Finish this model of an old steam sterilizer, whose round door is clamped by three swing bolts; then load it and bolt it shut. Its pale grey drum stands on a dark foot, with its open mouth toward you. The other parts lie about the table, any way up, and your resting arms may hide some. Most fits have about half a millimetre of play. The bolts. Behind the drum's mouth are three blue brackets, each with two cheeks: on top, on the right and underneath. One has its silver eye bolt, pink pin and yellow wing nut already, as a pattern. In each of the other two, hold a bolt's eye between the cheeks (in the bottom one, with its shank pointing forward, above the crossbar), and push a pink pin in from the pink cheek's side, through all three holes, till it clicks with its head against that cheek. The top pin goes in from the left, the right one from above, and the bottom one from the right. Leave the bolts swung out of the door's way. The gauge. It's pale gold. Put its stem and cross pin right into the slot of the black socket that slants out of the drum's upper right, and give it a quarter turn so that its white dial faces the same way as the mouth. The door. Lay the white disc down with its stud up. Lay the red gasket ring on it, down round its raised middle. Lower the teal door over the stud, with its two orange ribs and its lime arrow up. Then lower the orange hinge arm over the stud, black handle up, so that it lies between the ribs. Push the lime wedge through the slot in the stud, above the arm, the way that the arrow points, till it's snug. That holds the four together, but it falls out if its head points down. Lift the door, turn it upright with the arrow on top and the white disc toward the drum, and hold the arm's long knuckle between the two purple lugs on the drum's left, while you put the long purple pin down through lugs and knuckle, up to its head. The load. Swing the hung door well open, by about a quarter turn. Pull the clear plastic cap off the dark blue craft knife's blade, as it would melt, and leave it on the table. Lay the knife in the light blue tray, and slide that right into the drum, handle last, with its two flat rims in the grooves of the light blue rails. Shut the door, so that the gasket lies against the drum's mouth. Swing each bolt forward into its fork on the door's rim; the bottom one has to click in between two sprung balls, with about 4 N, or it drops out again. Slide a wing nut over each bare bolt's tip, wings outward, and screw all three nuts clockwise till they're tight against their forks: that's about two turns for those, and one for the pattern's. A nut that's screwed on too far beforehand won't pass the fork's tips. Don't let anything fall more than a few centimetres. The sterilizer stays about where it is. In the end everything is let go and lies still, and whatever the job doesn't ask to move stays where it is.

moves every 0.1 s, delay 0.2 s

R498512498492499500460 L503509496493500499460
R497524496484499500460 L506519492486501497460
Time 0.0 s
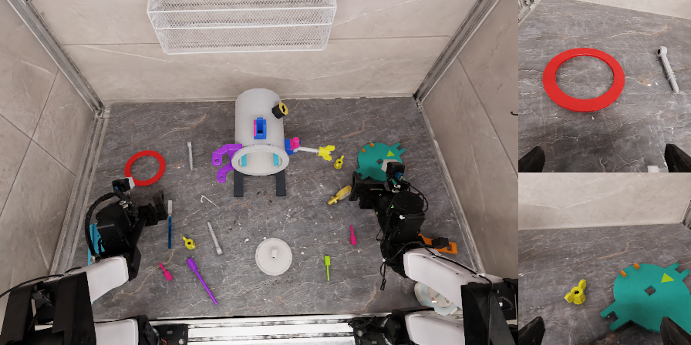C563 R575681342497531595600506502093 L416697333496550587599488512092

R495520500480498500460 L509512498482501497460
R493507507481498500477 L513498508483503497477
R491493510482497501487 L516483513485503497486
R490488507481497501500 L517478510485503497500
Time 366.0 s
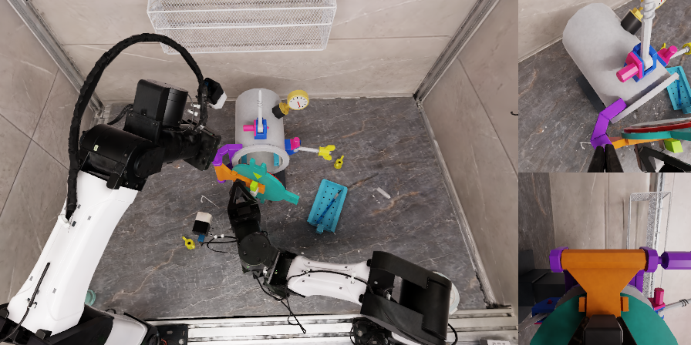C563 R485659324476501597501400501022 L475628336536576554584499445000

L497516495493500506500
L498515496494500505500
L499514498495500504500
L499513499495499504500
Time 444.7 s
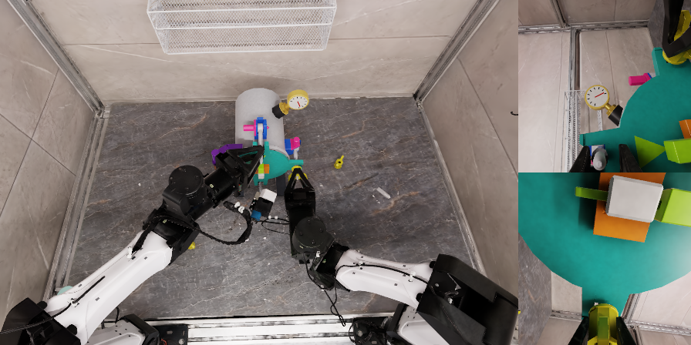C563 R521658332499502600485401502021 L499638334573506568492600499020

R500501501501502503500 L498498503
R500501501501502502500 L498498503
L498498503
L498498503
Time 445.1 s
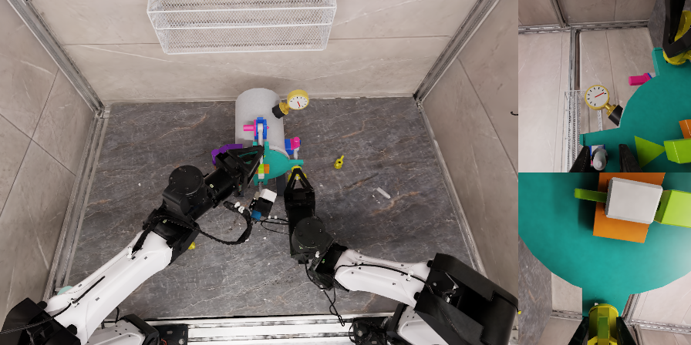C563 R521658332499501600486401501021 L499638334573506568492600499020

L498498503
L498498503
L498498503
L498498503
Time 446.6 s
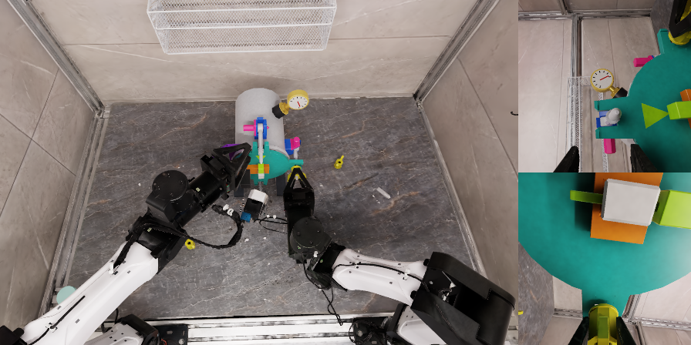C563 R521658332501501600487401501021 L491634331568506573494600497038

L483536463473502500500
L479531456472502498500
L477527452473501496500
L481527456475501496500
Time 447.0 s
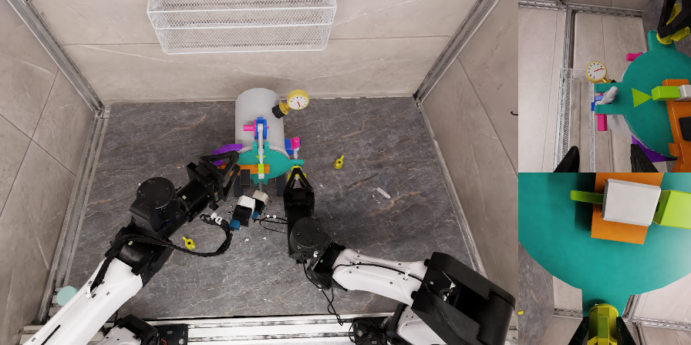C563 R521658332501502600487401502021 L485634325566514574498599484038

R500500500501500521490 L483527457475501494500
R500500500502500543490 L482530459474499492500
R500499501502500560490 L486535467471498491500
R500499501503500570490 L492539474469497490500
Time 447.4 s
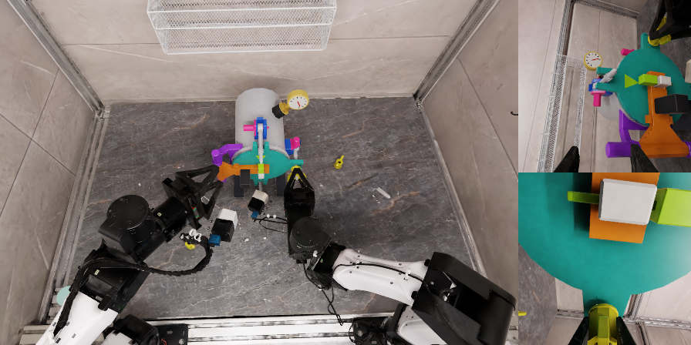C563 R521658332501502600495400502021 L476632316563519575507595470038

R500499501503500574490 L498546484467497490500
R500499500503500576490 L500548489467496490500
R500499500503500578490 L500545491468494490500
R500499500503501579490 L500542491469493490500
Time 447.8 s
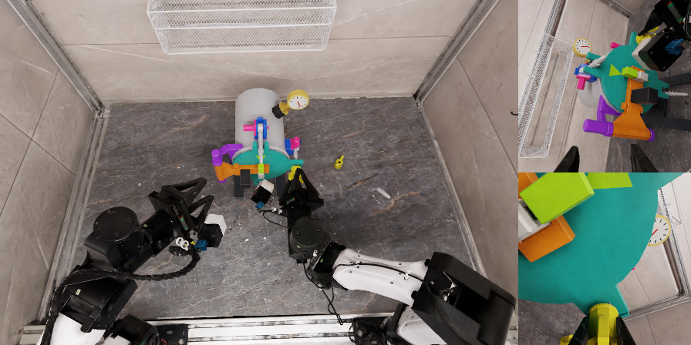C563 R521659333500502600555416502021 L471636311560527575521585452038

R501499501503501579490 L500539490469492490500
R501498501503501579490 L499535489470491490500
R501498501503501579490 L498532489471490489500
R501498501503502579490 L498530488472490489500
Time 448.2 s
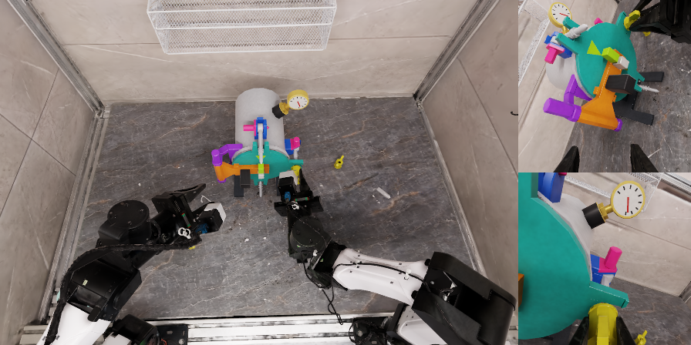C563 R520659333499502600597475501021 L470646312555542572535567435038

R502498500503502578490 L497527487474489489500
R502499501503502578490 L498527487474489489500
R502499501502502578490 L498528486474488490500
R503499501502502578490 L497528486473487490500
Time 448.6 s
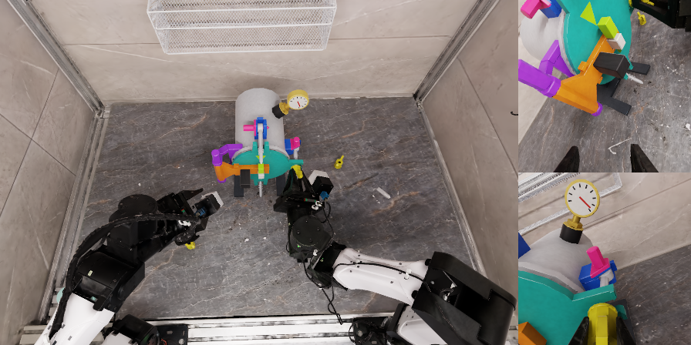C563 R520659333498502600588547500021 L468653312550553569551547427038

R502499501502502578490 L496528484474487490500
R503499501502503577490 L496527484474486490500
R503499500502503577490 L496527482474485491500
R503499500502503577490 L496526482474485491500
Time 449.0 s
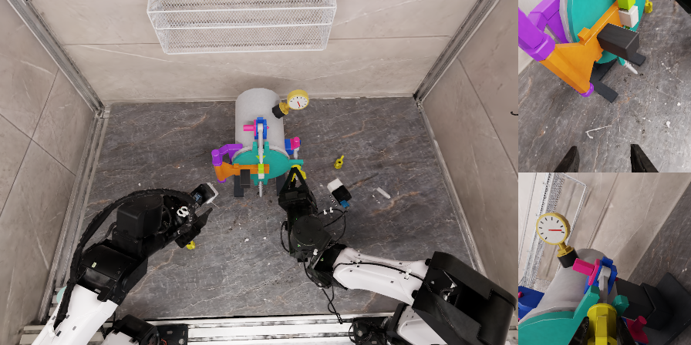C563 R519659333498502600532595499021 L465659311544563564566526429038

R503500500502503556490 L495526481475484492500
R503500500501503534490 L495526480475484492500
R503500500501502517490 L494525480476483492500
R503500500501502508490 L494525479476482493500
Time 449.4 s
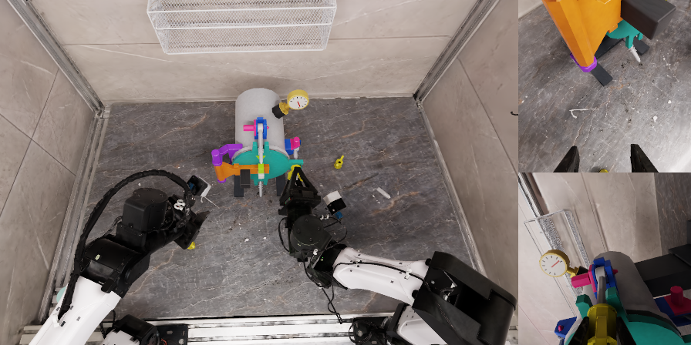C563 R519658333498502600468595498021 L463664310538572558580506440038

R503500500501502504490 L493524479476482493500
R503500500 L493523478476481494500
R503500500 L493523477477481494500
R503500500 L493523475477481495500
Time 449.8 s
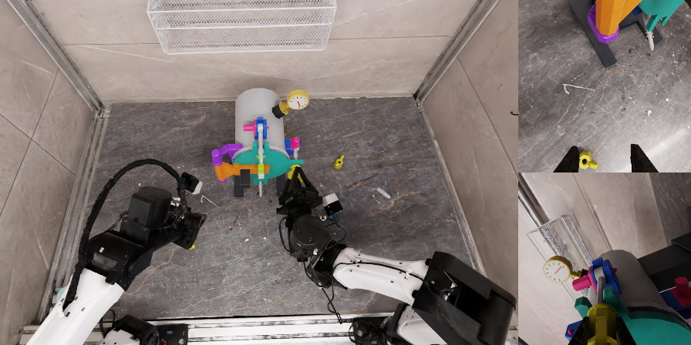C563 R519658333498502600458591498021 L460669308532580551590491458038

R503500500 L492522475477480495500
R503501500 L492521475477479496500
R502502500 L491520474478479497500
R502502500 L491520472478478497500
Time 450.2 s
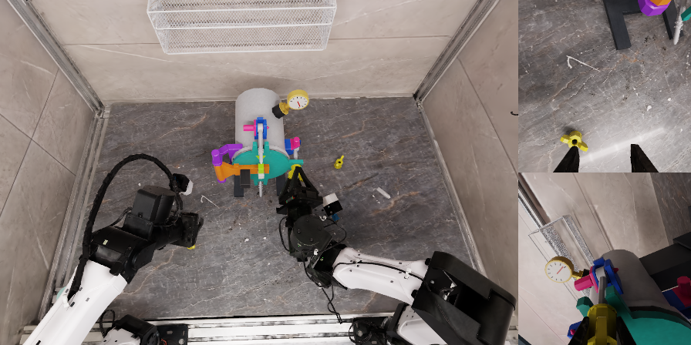C563 R520658333499501600456590498021 L457674306526586543596481480038

R501502500 L490519471478478498500
R501502500 L489519471478477498500
R501502500 L489518471479477499500
R501502500 L489517470479477500500
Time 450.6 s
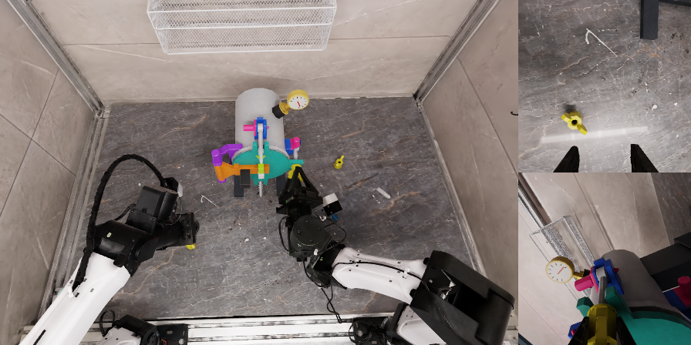C563 R520658333499501600456590499021 L455677303520592535597477507038

L490516472480477500500
L491515474481477500500
L493518480482476500500
L495520484483476501500
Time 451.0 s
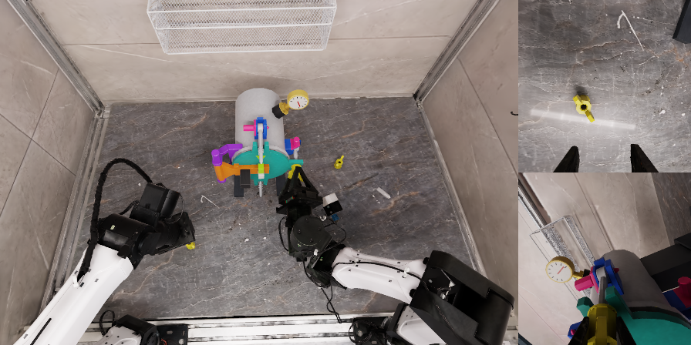C563 R520658333499501600457590499021 L451680300513596526592478533038

L497525489483476502500
L497527490484478502500
L498523490486483502500
L499520489488486501500
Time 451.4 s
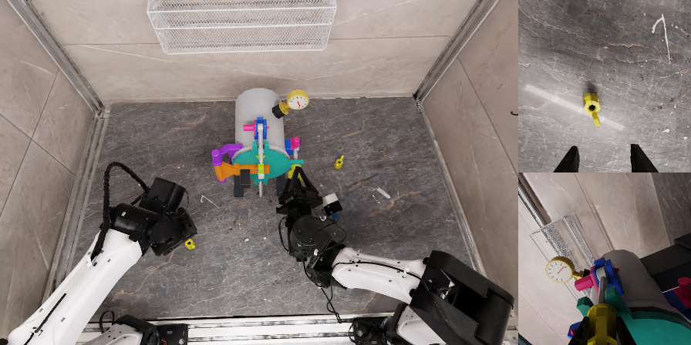C563 R520658333499501600457590499021 L450686301507598516581485557038

L500516489489489501500
L500515487490491501500
L500514486490493502500
L499513484490494502500
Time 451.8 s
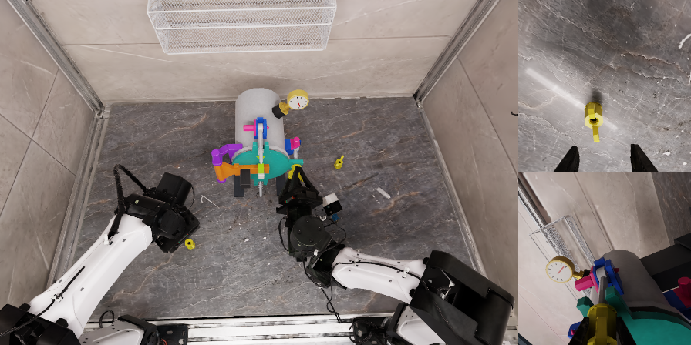C563 R520658333499500600457590499021 L450691303504599510571490570038

L499513484490494502500
L499513483490495501500
L499512482490496501500
L499509481491498501500
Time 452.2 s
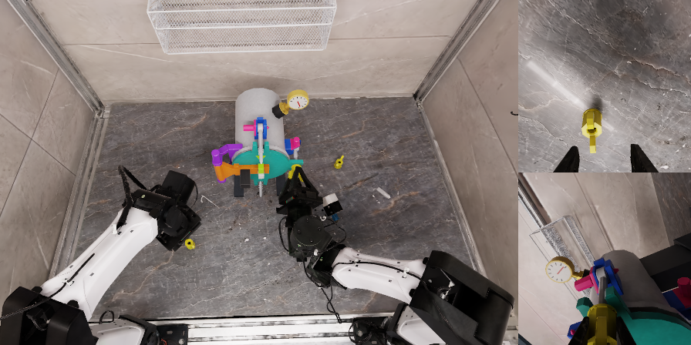C563 R520658333499501600457590499021 L449694304502600507566494575038

L500506481492499501500
L500504481492500500500
L500504480492501500500
L500505480492502500500
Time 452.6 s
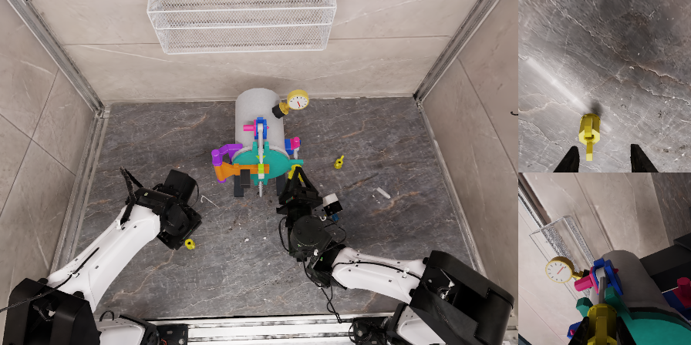C563 R520658333499501600457590499021 L449696305501600506563495578038

L500505479492502500500
L500505479492502500500
L500505481493501500500
L500505485495501500500
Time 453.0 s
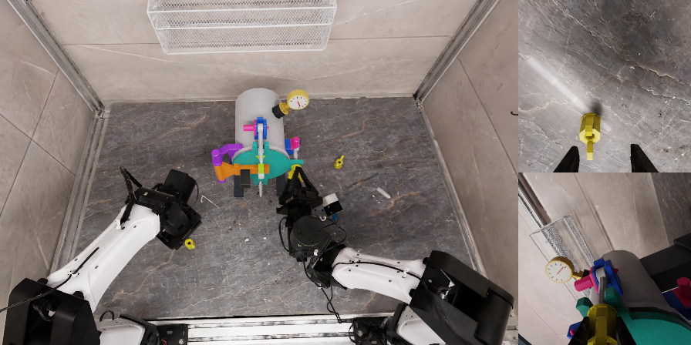C563 R520658333499501600457590499021 L449695304501600505563496578038

L500503490497501500500
L501500496
hold
hold
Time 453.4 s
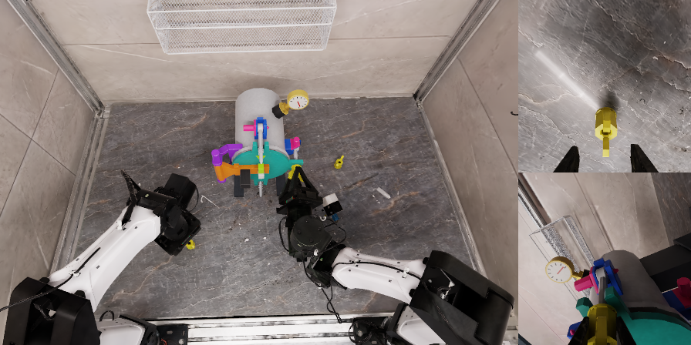C563 R520658333499501600457590499021 L449697300501600499563500578038

hold
hold
hold
hold
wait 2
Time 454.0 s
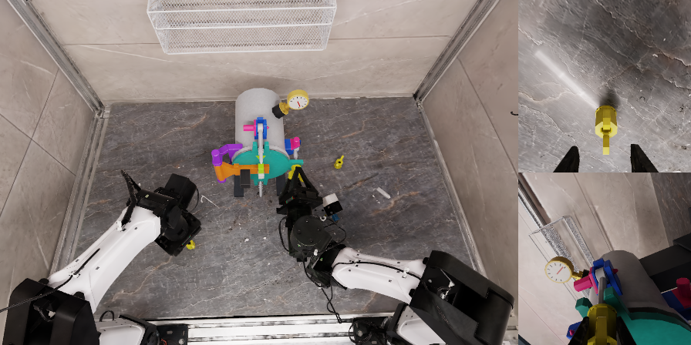C563 R520658333499501600457590499021 L449697300501600499563500577038

hold
R500500500500500500535
R500500500500500500535
R500499500500500500522
R500499500
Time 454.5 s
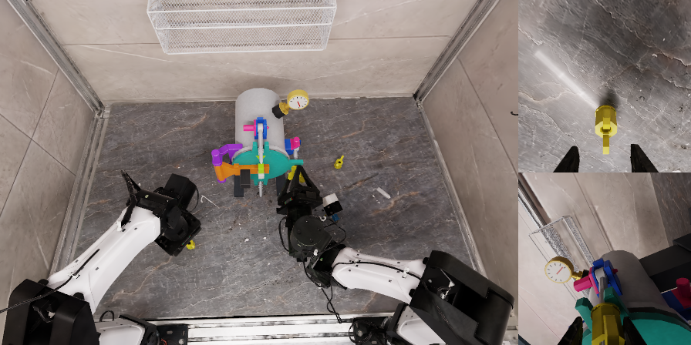C563 R520658333499501600457590499043 L449697300501600499563500577038

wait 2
R500500500499500477500 L501504503501500499500
R500499500499500455500 L502507504502500498500
R500499500498500436500 L502512504
R500498500498500427500 L502515504501501498500
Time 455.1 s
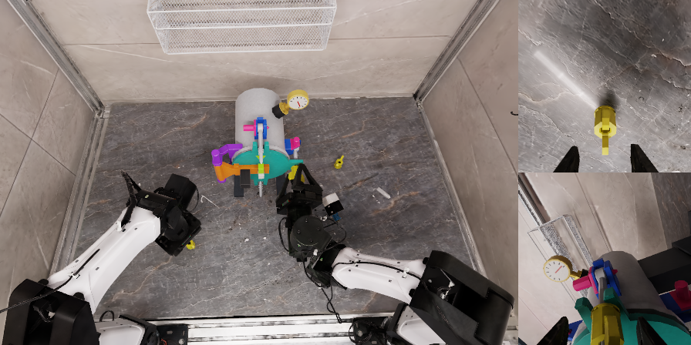C563 R520658333499501600466594499054 L449697300501600500563499577038

R500498500498500422500 L502517504
R501497500499500425500 L502517503499501499500
R501496500500500442500 L502515502
R501496500500500446500 L501514502
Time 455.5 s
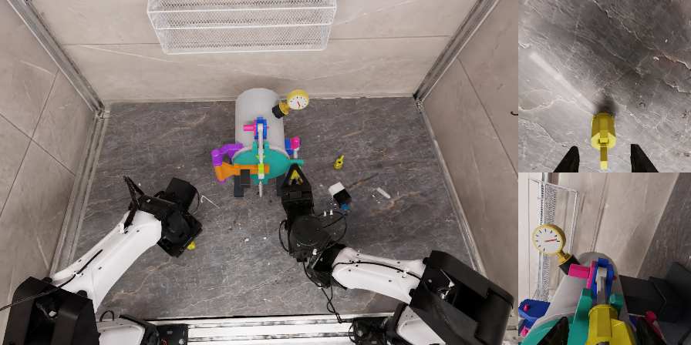C563 R520659333499502600532595498054 L449700300503600502564497577038

R500496500500500449500 L501514500
R500496500500500449500 L500514499
R500496500500500441500 L500514498497501500500
R501496500499500433500 L500514498497501500500
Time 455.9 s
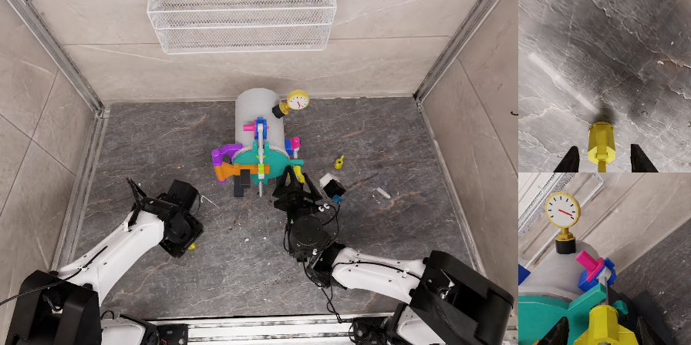C563 R520659333499502600577564500054 L450704300503600502564497577038

R501496500499500426500 L500512498497501500500
R501496500499500423500 L500510498497500500500
R501496500499500421500 L500507498
R501496500499500420500 L500506499
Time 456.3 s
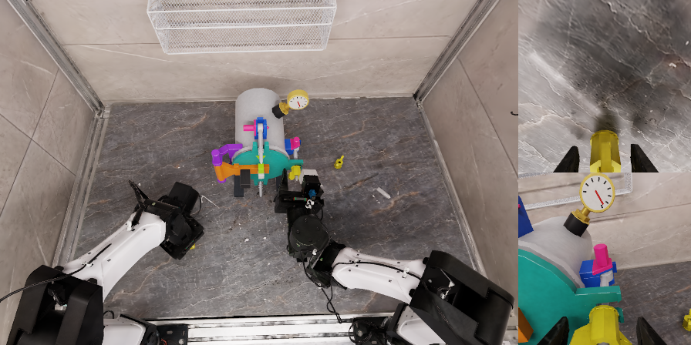C563 R520660333499502600600505501054 L449706300502600501564498577038

R501496500499500420500 L500506498
R501496500499500420500 L500506498
R501496500500500443500 L500506498
R501496500501500466500 L499505498
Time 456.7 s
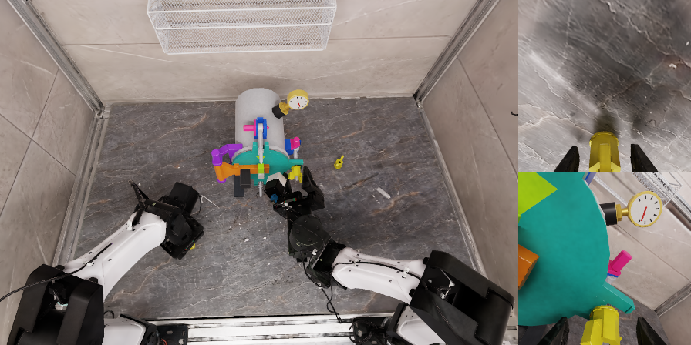C563 R520660333499503600574433503054 L450706300503600501564498577038

R501495500501500484500 L499503499
R500495500501500493500
R500495500
R500495500
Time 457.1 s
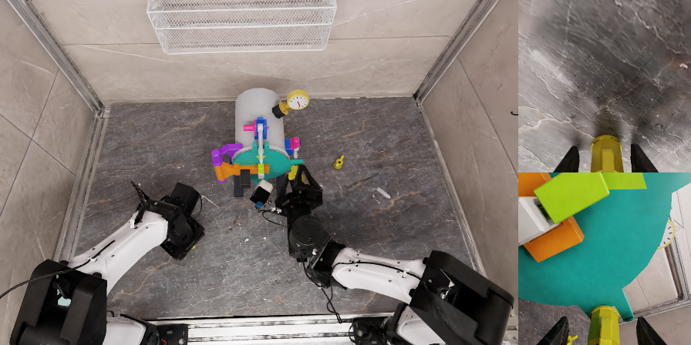C563 R520660333499503600543410503054 L450708299503600499564499577038

R500495500
R500495500502500503500
R500495500502500503500
R500495500502500503500
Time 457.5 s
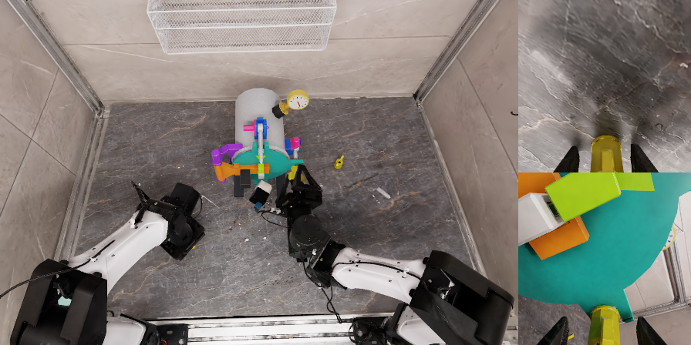C563 R520660333499503600540408503054 L450708299503600498564499577038

R500496500
R500498500
hold
hold
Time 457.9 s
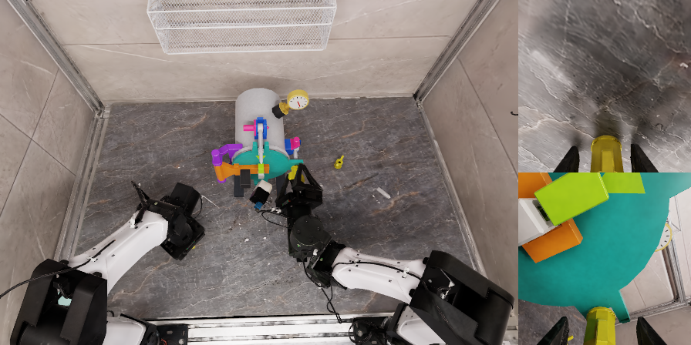C563 R520659333499502600541409502054 L450708299503600498564500577038

hold
hold
hold
R500501500499500500460 L500500500500500500472
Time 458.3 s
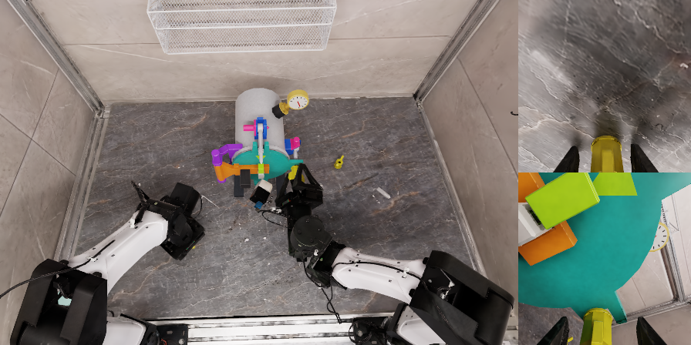C563 R520658333499501600542409501054 L450708299503600498564500577038

R500502500499500500460 L500500500500500500472
R500502500499500500475 L500500500500500500484
R500501500499500500489 L500500500500500500490
R500501500499500500489 L500500500500500500490
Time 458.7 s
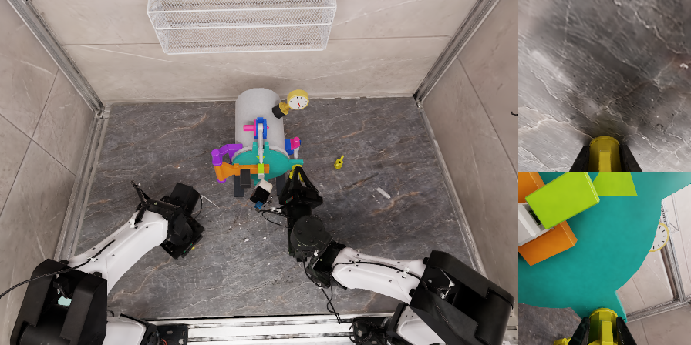C563 R520658333499501600542409501022 L450708299503600498564500577021

R500501500499500499489 L500500500500500500490
L498496498499501501490
L496492497
L499483504504503501490
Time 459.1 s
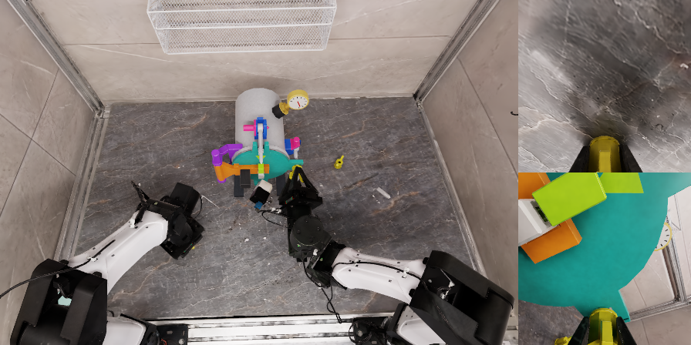C563 R520659333499502600542409502022 L450708299503600498564500577021

L502475512511506501490
L505470517518509501490
L507469521523512502490
R500498500501501523490 L509472520526514503490
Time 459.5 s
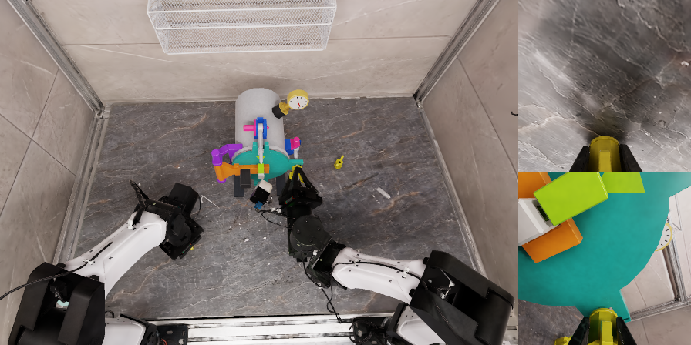C563 R520659333499502600542409502022 L449706299502600500566498575021

R500498500502501545490 L509477517525515504490
R501498500502501564490 L508478515526514504490
R501498500502501574490 L509475518527513504490
R501499501502501578490 L510471519529513503490
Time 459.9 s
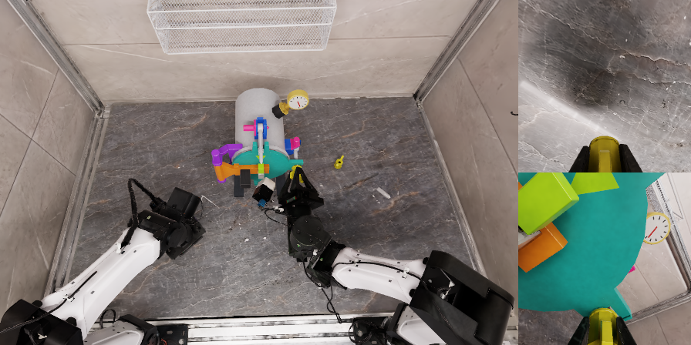C563 R520659333499502600561421502022 L451699302501598521576486563021

R501500501502501580490 L511469519530512503490
R501500501502501581490 L511467518531511502490
R500500501502501582490 L511464517531510502490
R500501501502501582490 L511461517532509501490
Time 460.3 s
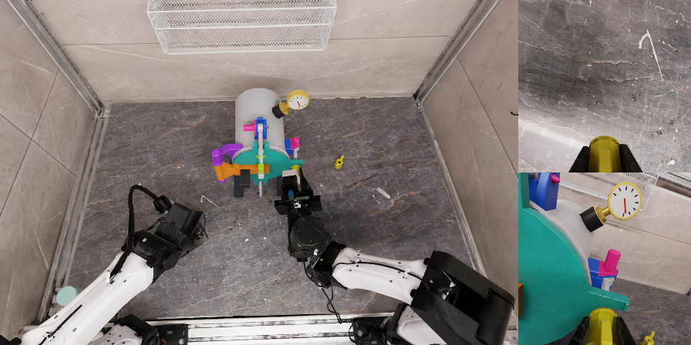C563 R520659333499501600598482502022 L454694304503591542584475548021

R500501501502500582490 L511458516532509500490
R499501501502500582490 L510456514533508499490
R498501500502500581490 L510454512533507498490
R498501501502500581490 L510452509533505497490
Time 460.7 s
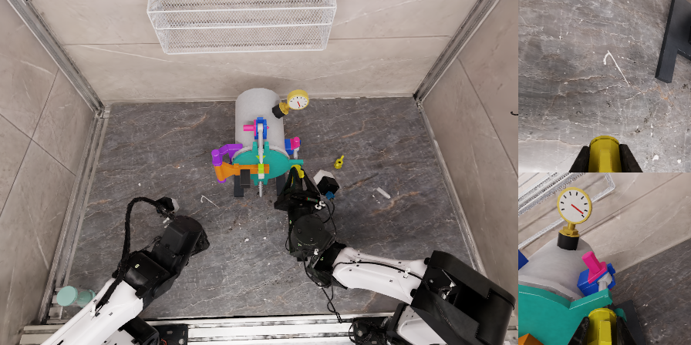C563 R521658334500501600582557500022 L457686305507577563590467530021

R497500501502499581490 L509450507534504496490
R497500501502499570490 L507452506530502496490
R497499500502499561490 L504456506527501495490
R497498500502499553490 L503458506524500494490
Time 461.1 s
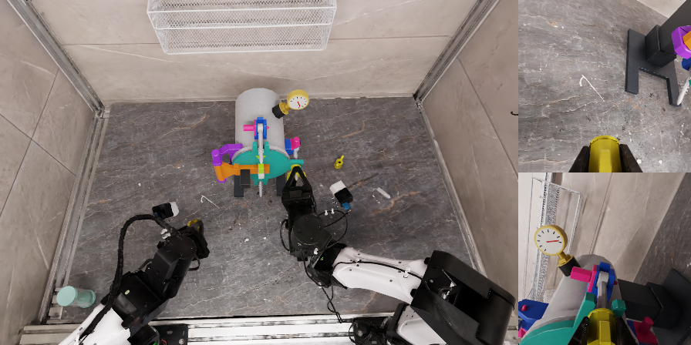C563 R521659334500502600521598498022 L459678305513558580591462513021

R497498500502499550490 L503461503522500494490
R497497500502499537490 L507452503525501494490
R497497500502499525490 L511442504529502494490
R497497500502499516490 L509448504525501494490
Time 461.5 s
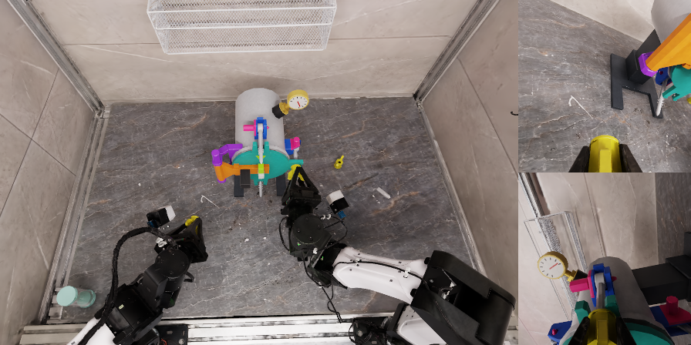C563 R521659334501502600475597498021 L460671305516543589591459503021

R497497500502499512490 L512445507524500496490
R496497500502499510490 L516444510522499499490
R496497500502499509490 L519442511522499500490
R496497500502499507490 L523439511521499500490
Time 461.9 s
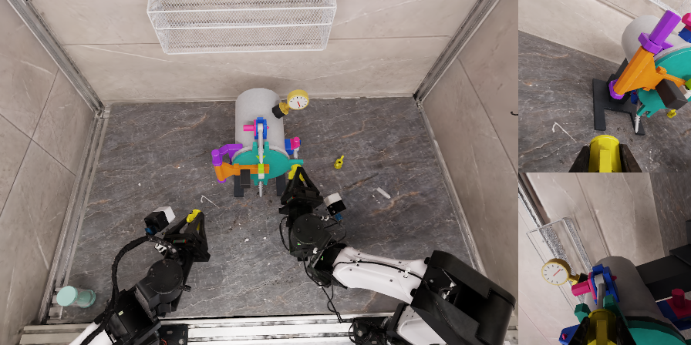C563 R521659334501502600464593498021 L463661306519525595591460492021

R496497500502499506490 L522434510521499498490
R497497500502499505490 L521436508520499497490
R497497500501499504490 L515444506517499496490
R497497500501499503490 L513454504515499496490
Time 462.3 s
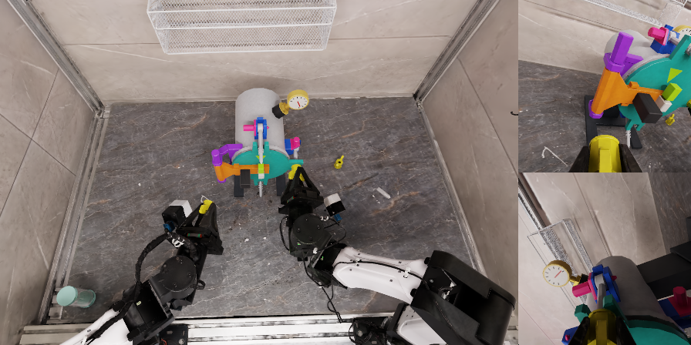C563 R521659334501502600461592498021 L471654309519516597595471487021

R497497500501499503490 L511457503513500495490
R497497500 L512460502511500495490
R497497500 L511462501510500495490
R497497500 L510464500510500494490
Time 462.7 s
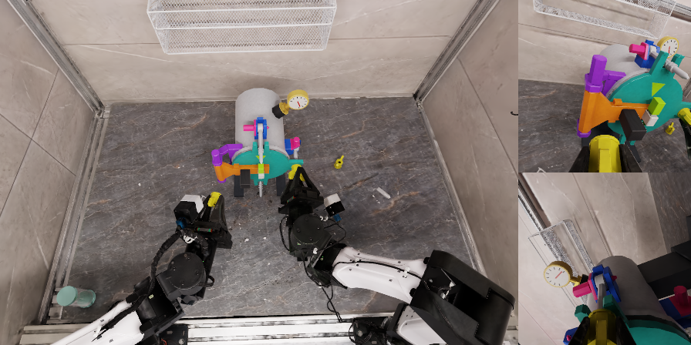C563 R521659334501502600460592499021 L475649311518510598596478484021

R497497500 L509466500509500494490
R497497500 L509468500508501494490
R497497500 L510468500508501494490
R497497500 L508469499508501493490
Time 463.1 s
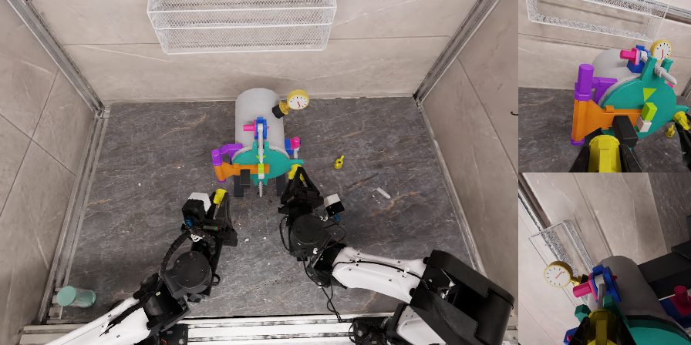C563 R521659334501502600460592499021 L478647312518508598597482484021

R498497500 L506471498507501493490
R498497500 L503472498506500492490
R498497500 L502472498506500491490
R498497500 L502472498506500491490
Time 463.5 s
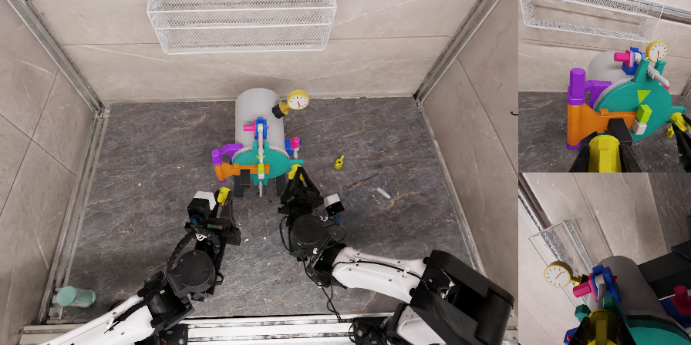C563 R521659334501502600460591499021 L479646313519507598597484483021

R498497500 L502473498506501492490
R498497500 L502476498505501492490
R498497500 L500483499504500494490
R498497500 L500491499502500497490
